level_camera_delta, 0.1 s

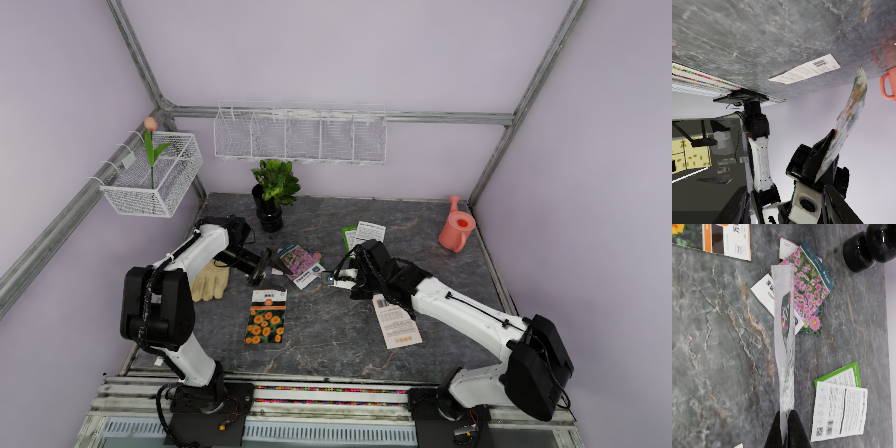R 41 701 402, -49 73 48, 4 -53 85, 2. L -125 686 380, 84 51 -21, 35 -19 92, 43. Camera 867, 2 76 65, 100 -2 0

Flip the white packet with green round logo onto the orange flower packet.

R488482457440506519498 L509474500463477492501
